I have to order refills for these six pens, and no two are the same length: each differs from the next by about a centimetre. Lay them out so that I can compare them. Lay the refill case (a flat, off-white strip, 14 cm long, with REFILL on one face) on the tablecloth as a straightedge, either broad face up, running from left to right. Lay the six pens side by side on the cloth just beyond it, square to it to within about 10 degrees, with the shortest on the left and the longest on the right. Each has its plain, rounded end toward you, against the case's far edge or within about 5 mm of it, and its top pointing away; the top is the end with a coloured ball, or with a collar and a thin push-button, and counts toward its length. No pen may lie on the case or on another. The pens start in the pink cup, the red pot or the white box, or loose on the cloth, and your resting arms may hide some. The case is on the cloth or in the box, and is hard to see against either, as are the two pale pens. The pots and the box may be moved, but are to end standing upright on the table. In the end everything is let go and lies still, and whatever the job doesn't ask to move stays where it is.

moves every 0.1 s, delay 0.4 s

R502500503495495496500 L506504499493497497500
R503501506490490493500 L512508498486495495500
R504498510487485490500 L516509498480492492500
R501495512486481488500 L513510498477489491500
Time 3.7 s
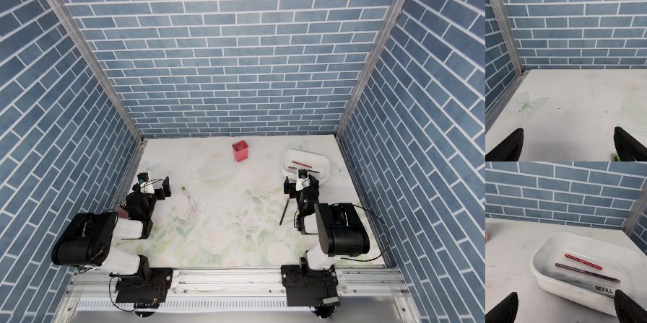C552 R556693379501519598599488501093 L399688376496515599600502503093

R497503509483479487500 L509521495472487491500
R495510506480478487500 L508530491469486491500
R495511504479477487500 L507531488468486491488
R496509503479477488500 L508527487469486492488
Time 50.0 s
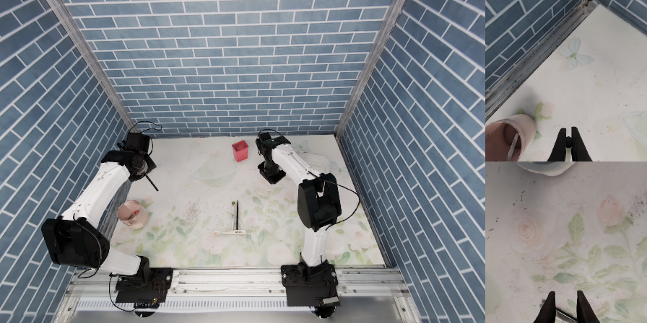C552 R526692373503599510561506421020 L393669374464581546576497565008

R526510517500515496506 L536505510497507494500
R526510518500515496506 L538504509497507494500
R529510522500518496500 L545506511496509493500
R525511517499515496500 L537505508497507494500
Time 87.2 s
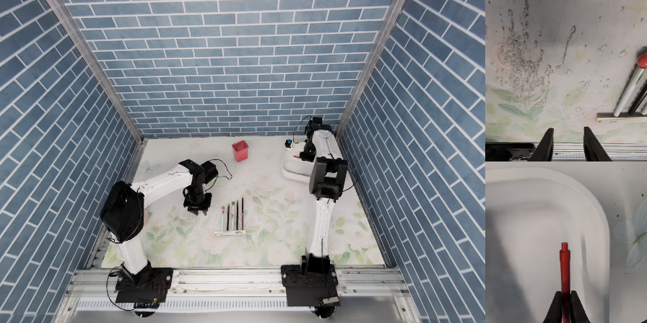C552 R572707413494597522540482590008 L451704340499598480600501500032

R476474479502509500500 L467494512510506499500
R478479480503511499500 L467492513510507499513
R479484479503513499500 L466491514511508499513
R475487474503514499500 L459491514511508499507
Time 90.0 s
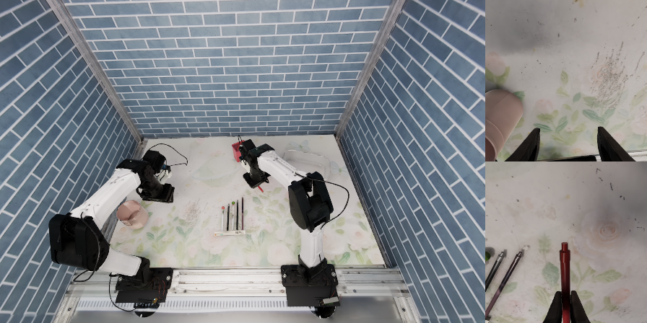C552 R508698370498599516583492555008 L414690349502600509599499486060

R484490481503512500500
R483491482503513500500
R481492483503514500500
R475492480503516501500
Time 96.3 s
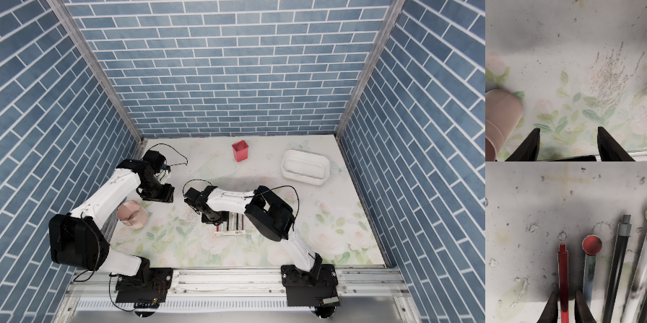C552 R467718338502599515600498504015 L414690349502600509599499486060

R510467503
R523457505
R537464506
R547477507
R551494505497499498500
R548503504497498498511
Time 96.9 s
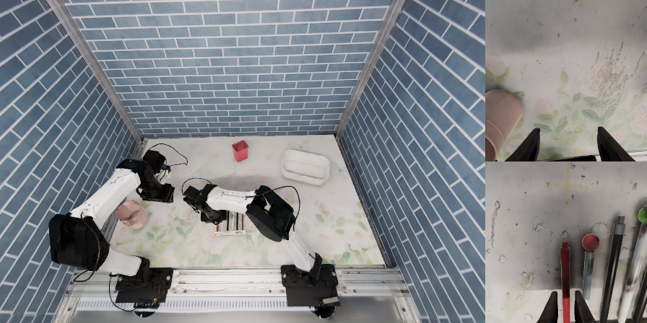C552 R467714339501599515600499504015 L414690349502600509599499486060

R544503505497497499511
R540500506498496502507
R537498508499496503512
R537499508500496503512
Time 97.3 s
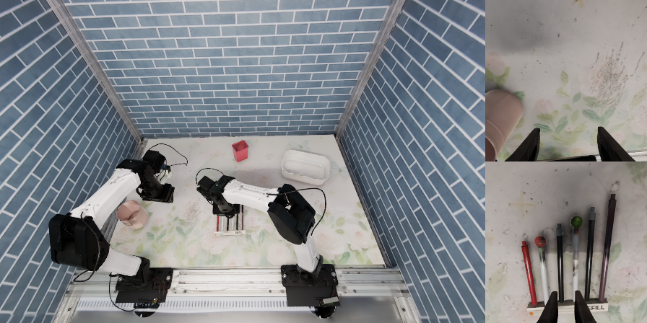C552 R481706341501599516600499501018 L414690349502600509599499486060

R537500507499496503507
R537501507499496503512
R537501507499496503512
R537501507499495503507
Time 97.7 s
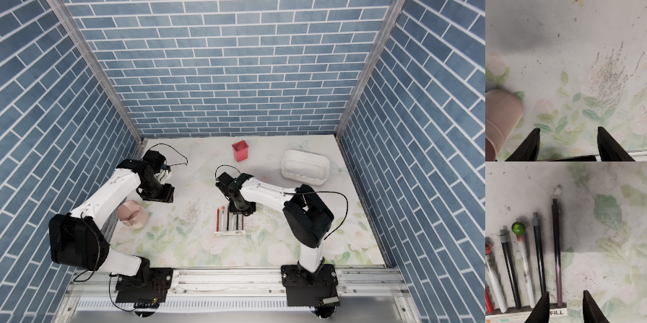C552 R497706343503599514600497501034 L414690349502600509599499486060

R537501507499495503512
R537500507499495503511
R536500507499494503506
R535494507499494503500
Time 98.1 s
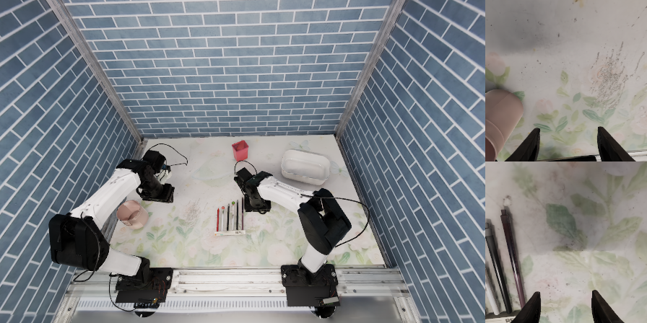C552 R512706346503599514600497500048 L414690349502600509599499486060

R534489507499494503500
R530486505499494502500
R519489500498494502500
R508471498498494502500
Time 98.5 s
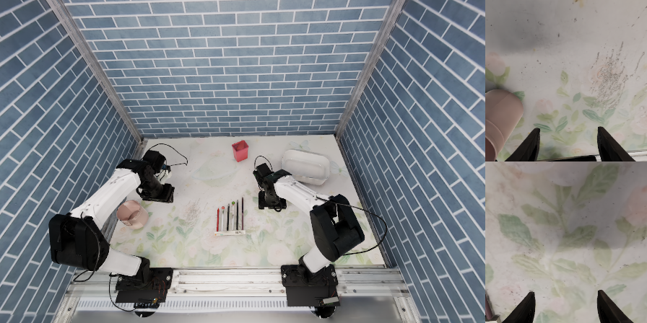C552 R526706348503599514600498499059 L414690349502600509599499486060

R501451499498494503500
R498455501500496503500
R498472497499497503500
R500495489495498502500
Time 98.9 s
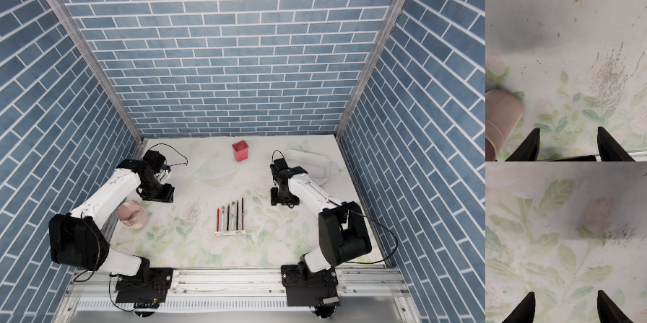C552 R538703350503599514600497499059 L414690349502600509599499486060

R499503491494498501500
R497502495496498502500
R497502497497498502500
R497501499498499502500
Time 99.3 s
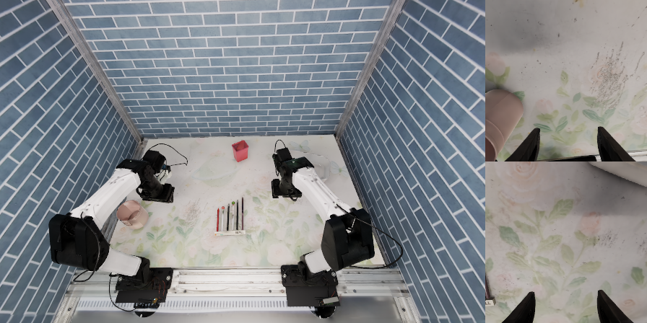C552 R537690352501598518600499503059 L414690349502600509599499486060

R497501500
R498501501
R499500502
R499500502
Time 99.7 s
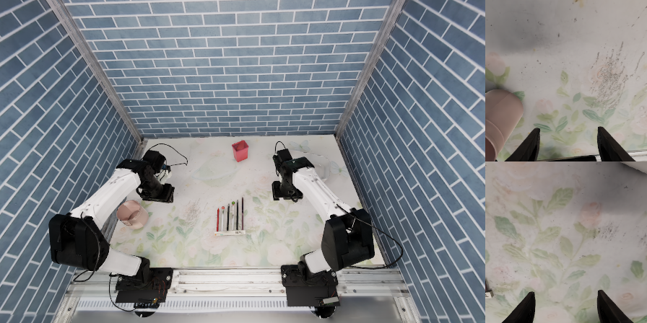C552 R537691350501599514600499504059 L414690349502600509599499486060

R500499502
R500499502
hold
hold
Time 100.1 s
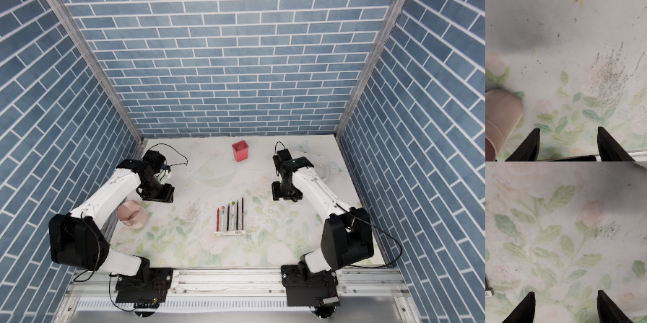C552 R537691350500599513600500504059 L414690349502600509599499486060

hold
hold
hold
hold
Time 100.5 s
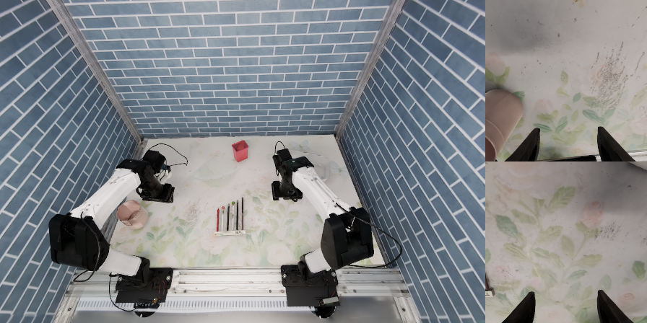C552 R537691350500599513600500504059 L414690349502600509599499486060

hold
hold
hold
hold
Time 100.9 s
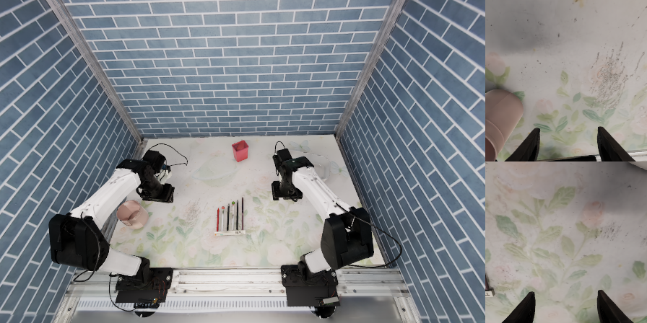C552 R537691350500599513600500504059 L414690349502600509599499486060

hold
hold
hold
hold
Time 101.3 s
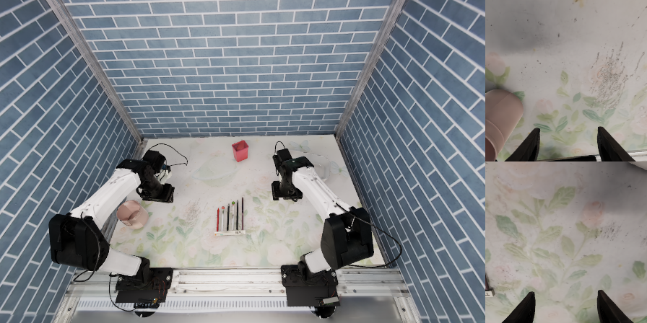C552 R537691350500599513600500504059 L414690349502600509599499486060

done
